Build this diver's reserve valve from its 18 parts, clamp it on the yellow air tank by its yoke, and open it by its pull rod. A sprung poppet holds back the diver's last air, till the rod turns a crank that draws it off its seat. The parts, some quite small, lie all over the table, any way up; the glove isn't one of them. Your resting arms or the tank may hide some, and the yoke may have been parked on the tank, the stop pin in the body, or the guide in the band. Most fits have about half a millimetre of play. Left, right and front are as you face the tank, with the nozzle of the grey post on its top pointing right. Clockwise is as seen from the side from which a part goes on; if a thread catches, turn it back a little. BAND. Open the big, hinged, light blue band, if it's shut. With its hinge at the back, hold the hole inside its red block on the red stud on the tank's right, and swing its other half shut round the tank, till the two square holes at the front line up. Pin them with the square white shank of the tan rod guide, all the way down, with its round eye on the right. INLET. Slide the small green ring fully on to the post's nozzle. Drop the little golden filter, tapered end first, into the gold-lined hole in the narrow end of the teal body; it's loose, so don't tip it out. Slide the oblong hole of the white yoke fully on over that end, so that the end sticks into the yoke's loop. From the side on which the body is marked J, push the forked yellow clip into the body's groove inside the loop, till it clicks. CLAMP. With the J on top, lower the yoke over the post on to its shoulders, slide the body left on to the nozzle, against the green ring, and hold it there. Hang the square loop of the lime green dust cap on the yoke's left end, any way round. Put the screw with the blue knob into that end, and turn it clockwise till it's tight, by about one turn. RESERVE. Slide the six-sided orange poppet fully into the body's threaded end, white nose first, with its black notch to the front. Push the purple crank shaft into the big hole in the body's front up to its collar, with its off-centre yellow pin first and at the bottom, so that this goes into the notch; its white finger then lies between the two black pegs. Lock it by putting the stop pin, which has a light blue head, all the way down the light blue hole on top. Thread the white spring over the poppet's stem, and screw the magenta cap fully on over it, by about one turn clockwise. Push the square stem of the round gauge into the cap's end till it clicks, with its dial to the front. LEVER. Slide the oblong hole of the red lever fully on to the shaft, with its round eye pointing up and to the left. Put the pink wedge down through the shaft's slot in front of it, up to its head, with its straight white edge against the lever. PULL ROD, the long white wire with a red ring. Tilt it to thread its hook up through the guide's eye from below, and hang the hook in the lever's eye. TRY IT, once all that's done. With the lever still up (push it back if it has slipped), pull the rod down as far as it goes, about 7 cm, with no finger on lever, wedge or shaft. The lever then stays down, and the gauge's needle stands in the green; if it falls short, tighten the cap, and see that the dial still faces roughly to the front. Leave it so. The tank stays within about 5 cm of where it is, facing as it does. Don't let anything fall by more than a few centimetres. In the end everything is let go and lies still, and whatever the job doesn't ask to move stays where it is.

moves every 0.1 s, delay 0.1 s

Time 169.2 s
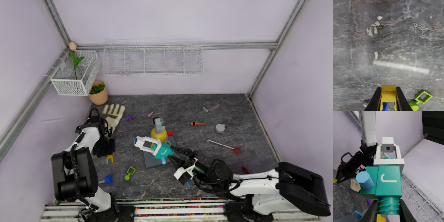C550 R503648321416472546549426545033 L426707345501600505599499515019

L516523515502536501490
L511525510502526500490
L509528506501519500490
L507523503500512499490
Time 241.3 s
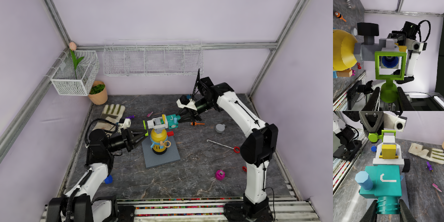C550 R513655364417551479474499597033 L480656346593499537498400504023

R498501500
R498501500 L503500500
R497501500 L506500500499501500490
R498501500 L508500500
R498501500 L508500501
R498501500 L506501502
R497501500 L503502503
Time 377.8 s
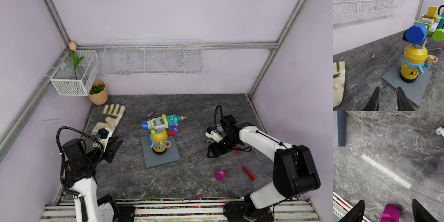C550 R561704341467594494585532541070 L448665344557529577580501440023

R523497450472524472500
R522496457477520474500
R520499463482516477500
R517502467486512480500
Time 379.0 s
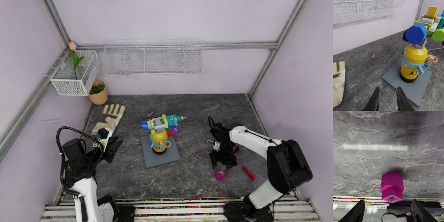C550 R568706324498595469600503504070 L448665344557529577580501440023

R505500489496500497500
R504499491497500498500
R503499493497500499500
R502499496
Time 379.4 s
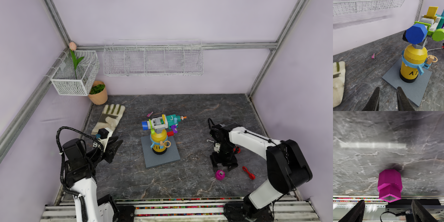C550 R569707322501594467600501504070 L448665344557529577580501440023

R501498499
R500499500
hold
hold
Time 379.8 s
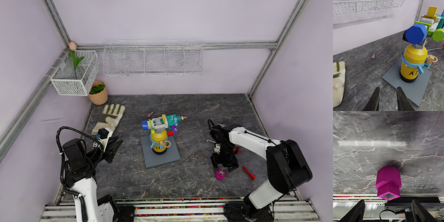C550 R569706321501594465600500504070 L448665344557529577580501440023

hold
R500507501500499500500
R500515502
R500521500
R500523501
R499518503
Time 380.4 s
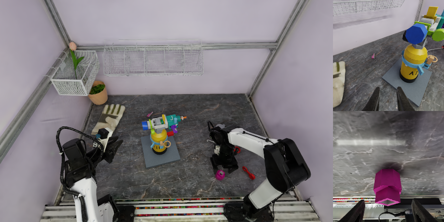C550 R569710320502593464600499504070 L448665344557529577580501440023

R498515505502498501500
R498514504502498501500
R498514502
R499514501
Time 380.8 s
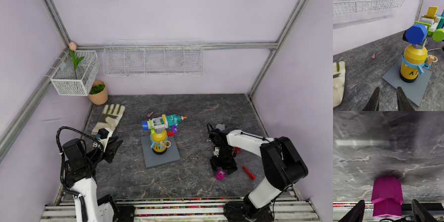C550 R570713319502593464600499504070 L448665344557529577580501440023

R498514502
R498514502
R498511502
R498508502
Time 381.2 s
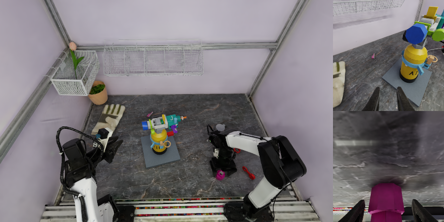C550 R570716319502593464600499504070 L448665344557529577580501440023

R498505503
R498505502
R498504502
R498504501
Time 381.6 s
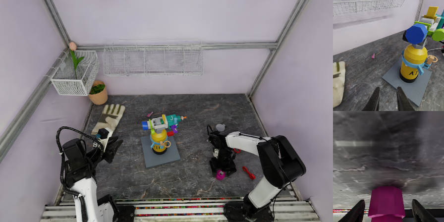C550 R570717319502593465600500504070 L448665344557529577580501440023

R499502501
hold
hold
hold
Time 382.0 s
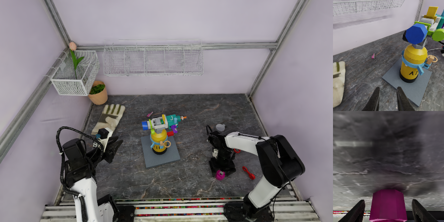C550 R569718320502594465600500505070 L448665344557529577580501440023

hold
R500500499500500500460
R500500499500500500460
R500500499500500500460
R500500500500500500460
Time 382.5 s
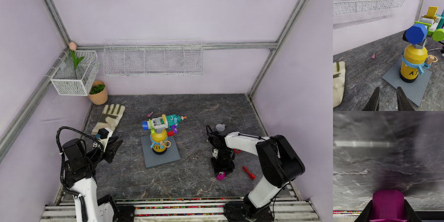C550 R569718320502594465600500505042 L448665344557529577580501440023

R500500500500500500460
R500500500500500500460
R500489499
R500477499499500500490
R500471500
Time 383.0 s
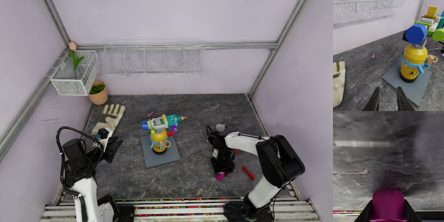C550 R569717319502593464600500505042 L448665344557529577580501440023

R499468503501500500490
R499475502
R501483499
R501489499
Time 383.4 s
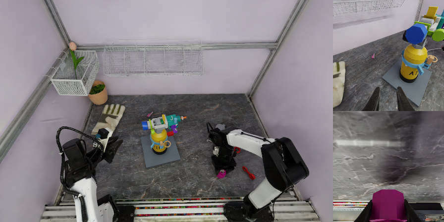C550 R569712320502593465600500506042 L448665344557529577580501440023

R500491501
R500491502
R499491503
R499492503
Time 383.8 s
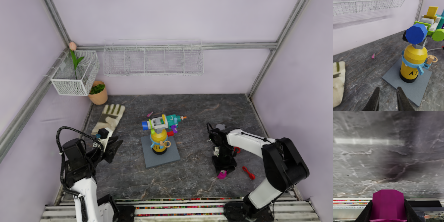C550 R569711319503593463600499506042 L448665344557529577580501440023

R499495503
R500498501
hold
hold
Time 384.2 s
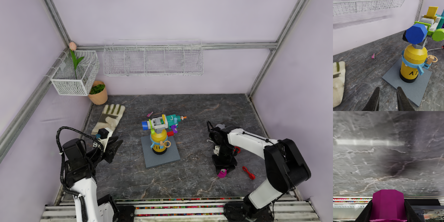C550 R569709320503593465600500506042 L448665344557529577580501440023

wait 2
R494492502499498506490
R489484503497496512490
R474479518502489526490
R461478531507482539490
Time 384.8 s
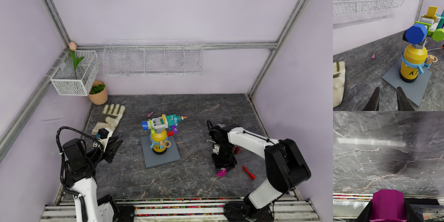C550 R567706321499594465600504509042 L448665344557529577580501440023

R454479541514475548490
R450479548519470552490
R453479551525468552490
R455479553530467551490
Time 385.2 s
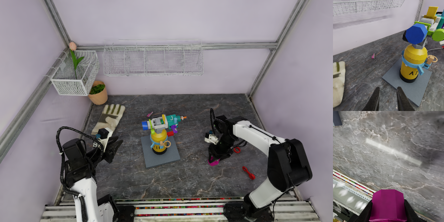C550 R557699333467591473586540531042 L448665344557529577580501440023

R460475552535466548490
R463471552540467546490
R468466551545467543490
R472463548548469541490
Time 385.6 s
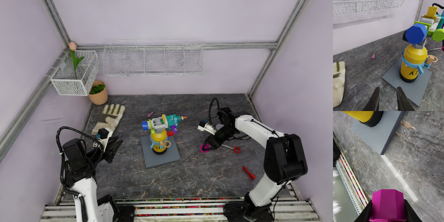C550 R548692348438577484550554568042 L448665344557529577580501440023

R477460545551470538490
R479457542553471536490
R482455538555472533490
R483453535557473531490
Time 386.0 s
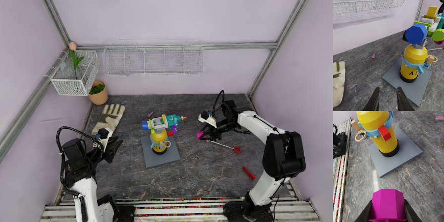C550 R542681360419559495513527596042 L448665344557529577580501440023

R483450529559474528490
R482447525560475526490
R481454517555478523490
R480461512549481521490
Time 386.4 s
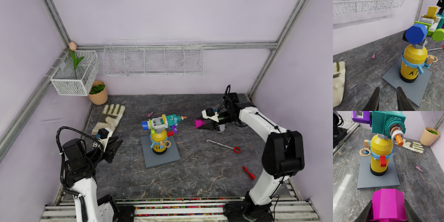C550 R538668368409540501489474596042 L448665344557529577580501440023

R478468506539484517490
R476469501533487514490
R476474496524490511490
R478477494517493509490
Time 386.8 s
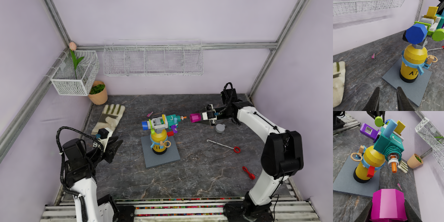C550 R532660370405530500482441579042 L448665344557529577580501440023

R486482494511495508490
R492488497507497506490
R498492499504498505490
R499494498503498505490
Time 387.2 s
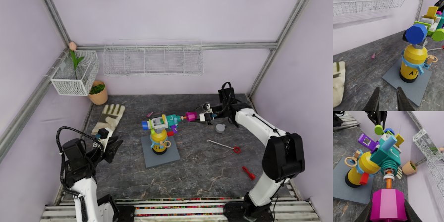C550 R528656369404527500481433572042 L448665344557529577580501440023

R499495498503497505490
R499495497503497504490
R499494498503497504490
R499496499502498503490
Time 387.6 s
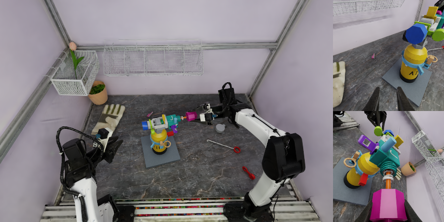C550 R527656369403525499482432571042 L448665344557529577580501440023

R500498499
hold
hold
hold
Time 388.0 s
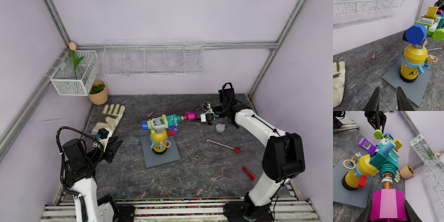C550 R527655369403522498482430569042 L448665344557529577580501440023

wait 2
R498500500
R495500499
R492501498500501499490
R492501498
R491501499
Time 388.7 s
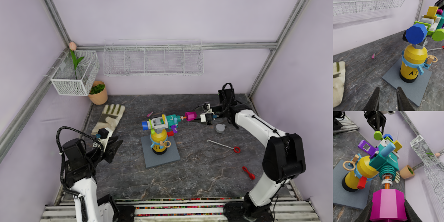C550 R526655368402522497483430570042 L448665344557529577580501440023

R491502501501503498490
R490503501501503497490
R491503502501503497490
R491502503501503497490
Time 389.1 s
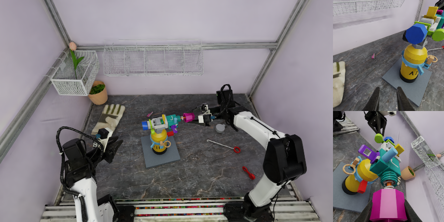C550 R524655366402522497482431570042 L448665344557529577580501440023

R492502503501503498490
R491503502501503498490
R493503502501503498490
R495502504502503498490
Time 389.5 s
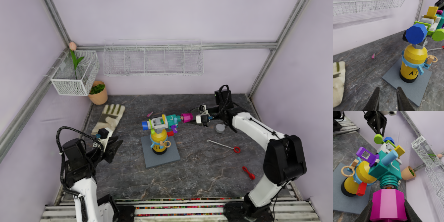C550 R521655366403523498482431570042 L448665344557529577580501440023

R497502505502503498490
R498502504502503498490
R498502504501502498490
R498502503
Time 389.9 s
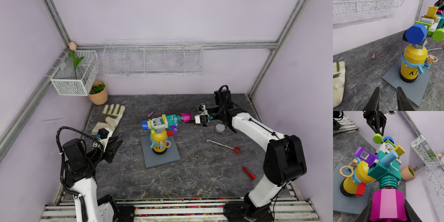C550 R521655366403523499483430570042 L448665344557529577580501440023

R498502503
R498501502
R499500502
hold
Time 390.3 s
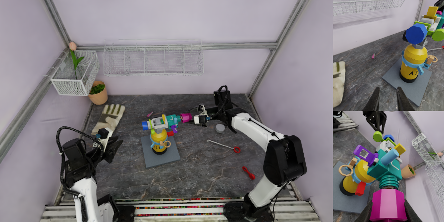C550 R521655366403524500483430570042 L448665344557529577580501440023

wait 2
R498499500
R495499499
R494500499
R493499499
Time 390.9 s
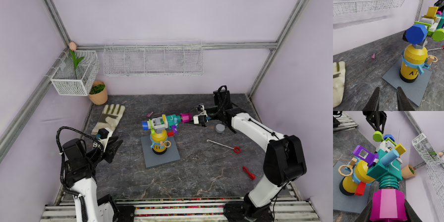C550 R520655366403525500482430570042 L448665344557529577580501440023

R494499500
R493499500
R492500500
R491500499
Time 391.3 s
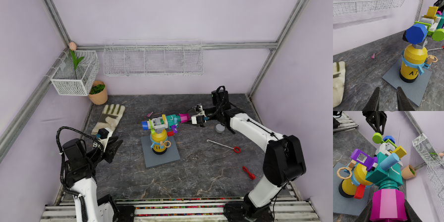C550 R518655366403525500482430570042 L448665344557529577580501440023

R493500499
R496501500
R497501500
R497501500
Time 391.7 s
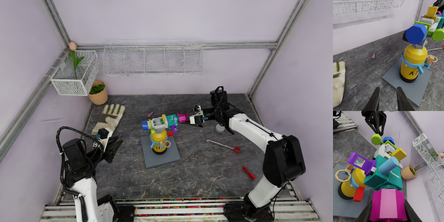C550 R516655365403525500482431570042 L448665344557529577580501440023

R497501500
R497501500
R497501500
R497501500
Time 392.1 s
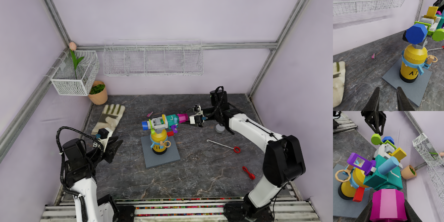C550 R516655366403525500482431571042 L448665344557529577580501440023

R500500500500500500490
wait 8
R500500500500500500527
R500500500500500500527
R500500500500500500524
hold
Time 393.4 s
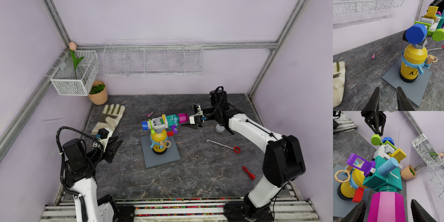C550 R516655365403525500482431570067 L448665344557529577580501440023

R501501500
R501501500
R503493502510496507500
R504486504521492514500
R505489499534485520500
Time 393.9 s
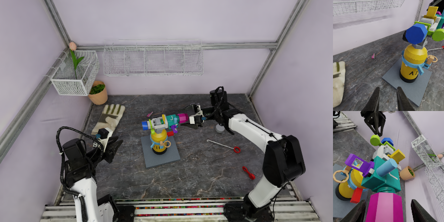C550 R516654366403522500483427567067 L448665344557529577580501440023

R506494493542479523500
R504501494546477522500
R502503496549478519500
R502503496540483514500
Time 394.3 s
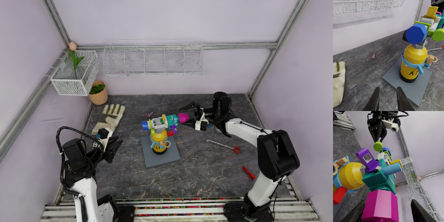C550 R516653366401504488492407535067 L448665344557529577580501440023

R502503494531488510500
R503499495520493506500
R503497498512496504500
R503497500506498502500
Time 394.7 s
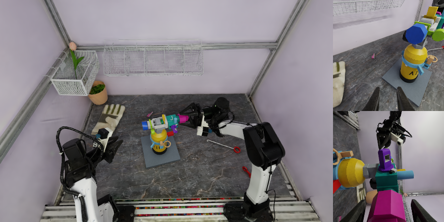C550 R516654364403499475499400507067 L448665344557529577580501440023

R502501503
R502504504
R501506506
R501505505
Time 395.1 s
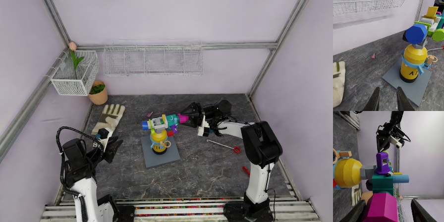C550 R516653363404499473501400501067 L448665344557529577580501440023

R501503504
R500501502
R500501502
hold
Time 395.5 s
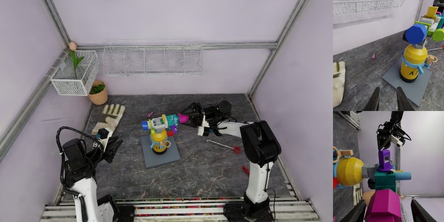C550 R516654364403499474500400503067 L448665344557529577580501440023

hold
hold
hold
hold
R500500500500501500460
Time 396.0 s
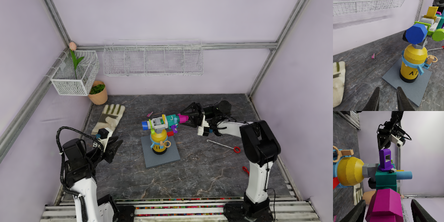C550 R516654365403499474500400503067 L448665344557529577580501440023

R500500500500501500460
R500500500500500500460
R500498500500501500460
R500497500500501500460
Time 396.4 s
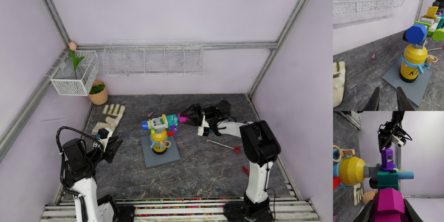C550 R516655365404499474500400502044 L448665344557529577580501440023

R500497500499501500460
R498497498493500499490
R497497497486500497490
R496497498471500493490
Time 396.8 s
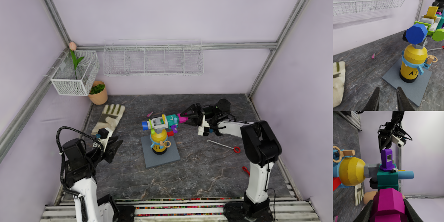C550 R516655365404500473499400505044 L448665344557529577580501440023

R496497499459500489490
R496497499449499487490
R496497499443499485490
R496498499440499484490
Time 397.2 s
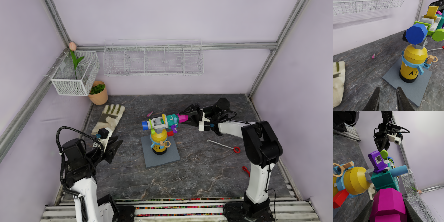C550 R516655365404500473489409540044 L448665344557529577580501440023

R496498499438499483490
R496499499437499483490
R496499499437498483490
R496500499436498483490
